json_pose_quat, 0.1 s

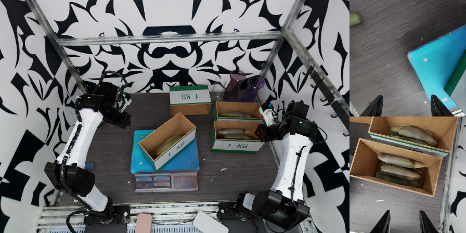R 267 -385 271, 48 8 -87, 17 -99 0, 36. L 352 226 254, 30 -13 -95, -43 -90 -1, 60. Camera -117 -9 959, 57 -1 -82, -3 -100 -1
{"right": {"position": [0.267, -0.385, 0.271], "rotation": [0.022, -0.964, -0.081, -0.252], "gripper": 0.036}, "left": {"position": [0.352, 0.226, 0.254], "rotation": [0.031, 0.962, -0.219, 0.161], "gripper": 0.060}}

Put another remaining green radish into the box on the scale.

{"left": {"position": [0.415, 0.285, 0.236], "rotation": [0.020, 0.964, -0.177, 0.196]}}
